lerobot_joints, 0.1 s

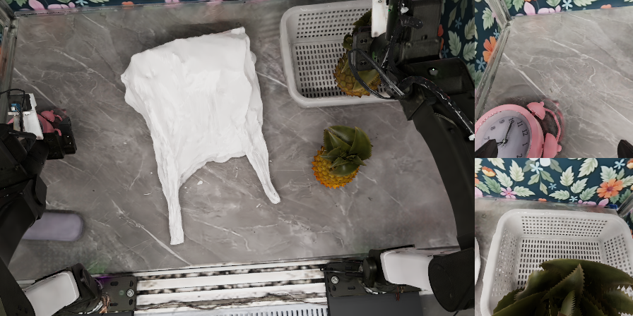R joints 5 82 79 -36 6 -2, 422 -286 286, 77 -4 -64, 3 -99 10, 30. L joints 18 76 28 18 10 12, 362 388 120, 85 9 -52, 4 -99 -10, 95. Camera -1 -17 894, 31 -1 -95, -6 -100 -1
{"right_j1.pos": 5.0, "right_j2.pos": 82.0, "right_j3.pos": 78.8, "right_j4.pos": -35.5, "right_j5.pos": 6.2, "right_j6.pos": -2.0, "right_grip.pos": 32, "left_j1.pos": 18.0, "left_j2.pos": 76.4, "left_j3.pos": 27.6, "left_j4.pos": 18.1, "left_j5.pos": 10.2, "left_j6.pos": 11.7, "left_grip.pos": 100}

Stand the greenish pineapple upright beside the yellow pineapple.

{"right_j1.pos": 1.2, "right_j2.pos": 71.6, "right_j3.pos": 71.4, "right_j4.pos": -35.4, "right_j5.pos": 4.3, "right_j6.pos": -1.7, "right_grip.pos": 0, "left_j1.pos": 23.6, "left_j2.pos": 76.7, "left_j3.pos": 35.7, "left_j4.pos": 0.0, "left_j5.pos": 18.0, "left_j6.pos": 22.1, "left_grip.pos": 95}
